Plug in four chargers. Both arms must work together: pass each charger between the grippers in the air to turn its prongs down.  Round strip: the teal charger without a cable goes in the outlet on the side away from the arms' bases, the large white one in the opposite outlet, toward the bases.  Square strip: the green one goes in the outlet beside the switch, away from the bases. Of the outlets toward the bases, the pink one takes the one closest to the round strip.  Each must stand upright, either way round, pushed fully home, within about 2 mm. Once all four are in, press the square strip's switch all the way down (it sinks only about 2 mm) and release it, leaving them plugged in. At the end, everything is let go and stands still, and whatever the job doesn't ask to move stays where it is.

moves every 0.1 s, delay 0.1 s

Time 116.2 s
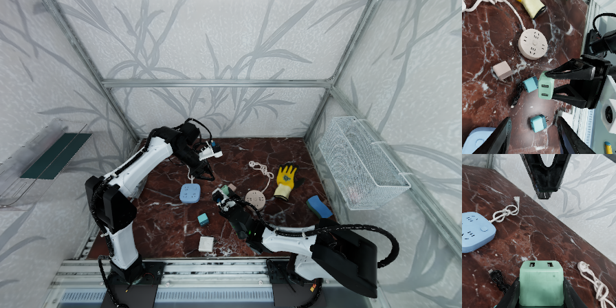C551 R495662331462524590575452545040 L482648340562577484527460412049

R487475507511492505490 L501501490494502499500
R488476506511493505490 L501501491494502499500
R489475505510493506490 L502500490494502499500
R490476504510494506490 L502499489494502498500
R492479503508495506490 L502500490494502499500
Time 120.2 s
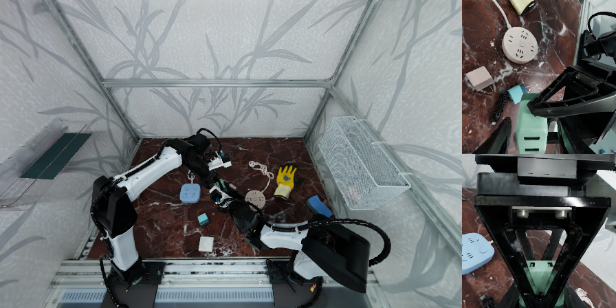C551 R491655334453509588573448545040 L491656333563574478525454415049

L501502503
L501502502502500501492
L501502502502500502492
L501502502502500502492
L501502502502500502495
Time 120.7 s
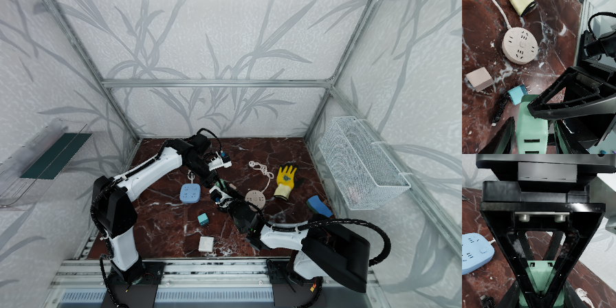C551 R491655334453509588573448545040 L491656333563574478524454415041

L500501502502500501460
L500500503501500501462
L501499501500500500474
L501500501500500500474
R501500500500500500520 L500499501500500500474
R501500500500500500520
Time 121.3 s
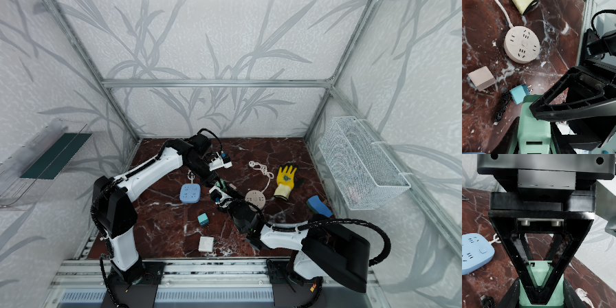C551 R491655334453509588573448545040 L491657333562576479525456414026

R501500500500500500519
hold
R505499491 L491504503501502503490
R510498483 L482508505503504507490
R515501474497504502500 L470513509505507511490
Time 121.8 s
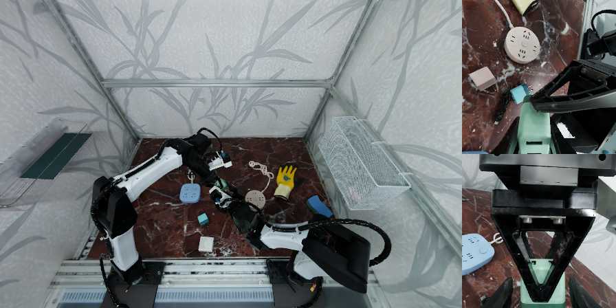C551 R491654333452509588573448545058 L491656334561576480525457413026

R520509471493508502500 L460520511507509515490
R518515480492509501500 L465522510505508514490
R517522493489514501500 L462524508505509516490
R515527502487518502500 L460524509506511517490
R511525504488516502500 L464521508506510515490
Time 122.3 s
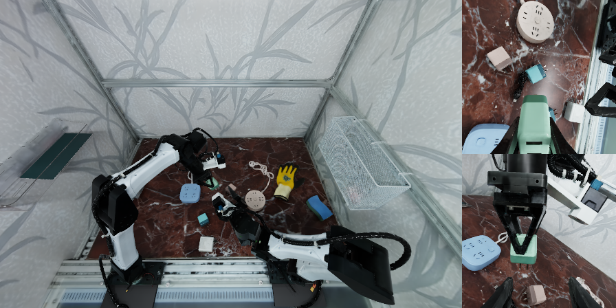C551 R494653325460511591580455541058 L478660337546587483522470407026

R507521505488517505500 L459522510506510516490
R507521506488518506500 L457523510507511517490
R506519504489516505500 L462522508505510515490
R507521504488517505500 L458524508505510516490
R508523504487519505500 L455526507505511518490
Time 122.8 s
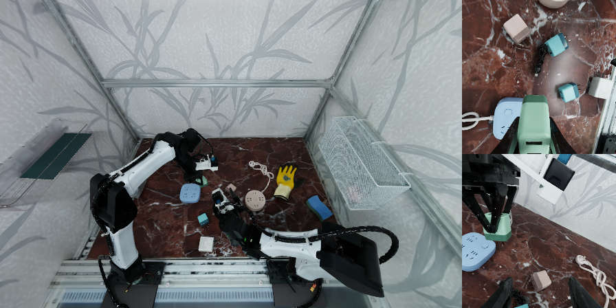C551 R494657327475520595589467530058 L466664343531595490516484403026

R508522503489516504500 L460525505503509517490
R509523502488517503500 L459522506504509517490
R512524501489516502500 L461521507505509516490
R509522501489516502500 L461521506504509515490
R511520499492512500500 L471515504503507511490
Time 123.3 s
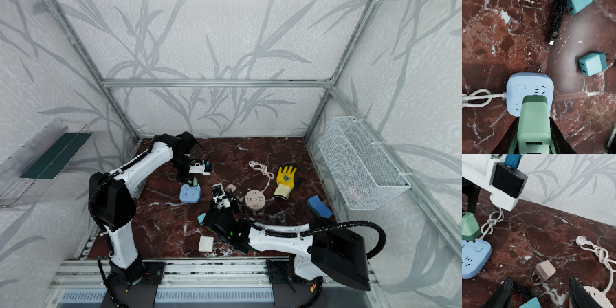C551 R493660329489530595596478518058 L454670346513599493509492401026

R512519498493511499500 L476513504504506509490
R512518498494510499500 L480513502503505507490
R509515499495509499500 L480513501503505507490
R508513499495508499500 L481509502503504506490
R509512499496507498500 L483507502503503505490
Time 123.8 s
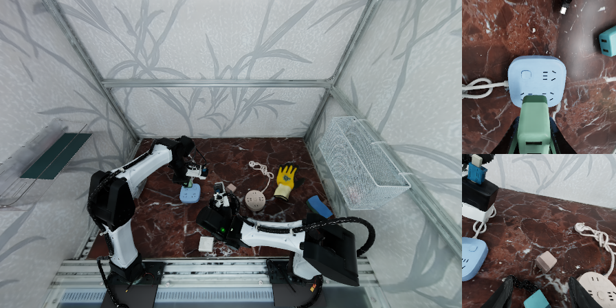C551 R494663329497537593598484509058 L447675348504600496503496400026

R509511499497506497500 L486504501502503504490
R509511500497506497500 L489505499502502503490
R509511500497506496500 L491506498
R508510500497505497500 L492508496
R508509500498504496500 L492506497
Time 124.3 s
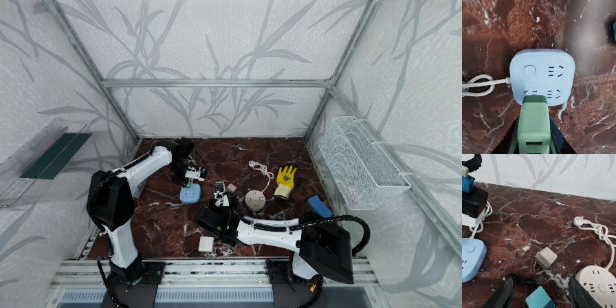C551 R494664329501540591599487505058 L445678349500600499501499400026

R508509499498504496500 L493503497
R507509499499503496500 L493501497
R506508500499502496500 L493501496
R507507500500502496500 L493501495
R506504500500501497500 L492501495
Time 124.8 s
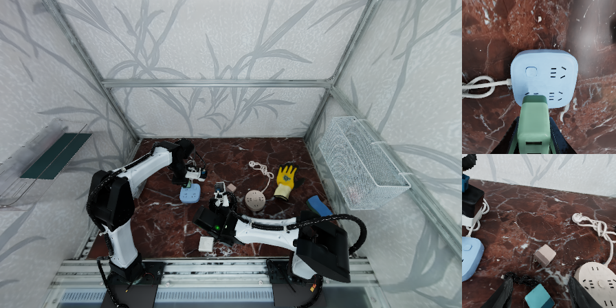C551 R494665329503542591599486503058 L445679349500600499501499400026

R505503500 L493499496
R503502500 L496499498
R503502500 L498499499
R503502500
R502502500
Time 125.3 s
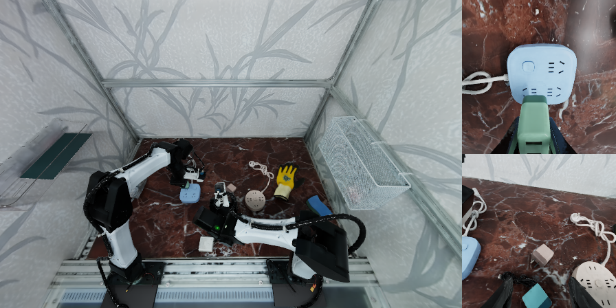C551 R495666329504542591599484502058 L443679348500600500501500400026

R502502500
hold
hold
hold
hold
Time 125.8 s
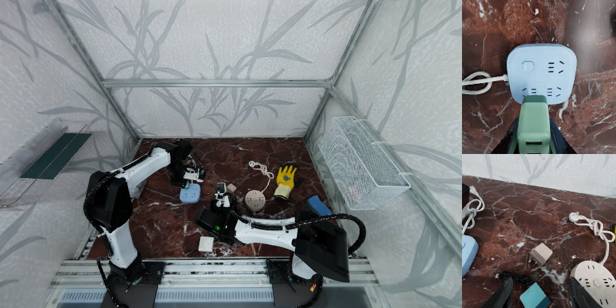C551 R496667329505542591599483502058 L443679348499600499500499400026

hold
L498503501499499500490
L497505503500498501490
L497505504
L498508503
L499511503500498500490
L499512503
L500511504
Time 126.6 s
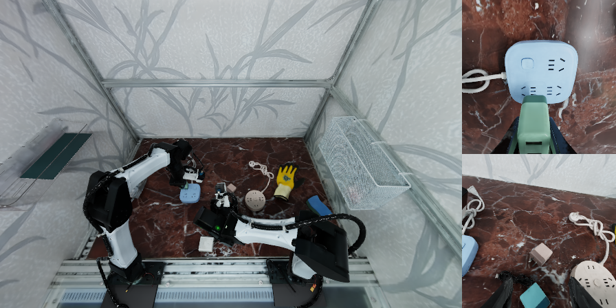C551 R496666329505542591599483502058 L442680348499600499501499400026

L501509505
L502507505
L502506504
L502506504
L502506504
